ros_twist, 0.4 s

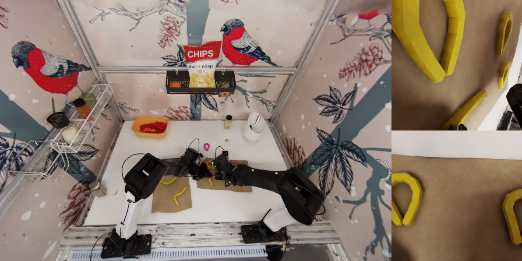R 299 -164 48, 56 -5 -83, -11 -99 -1, 0. L 294 -99 21, -7 -82 -57, -6 -57 82, 0. Camera -112 35 858, 67 -7 -74, -8 -100 2

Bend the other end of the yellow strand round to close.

right_twist: {linear: {x: -0.001, y: -0.002, z: -0.014}, angular: {x: 0.00, y: 0.00, z: -0.01}}
right_gripper: {position: 0.000}
left_twist: {linear: {x: 0.001, y: -0.001, z: 0.001}, angular: {x: 0.00, y: 0.00, z: 0.00}}
left_gripper: {position: 0.000}
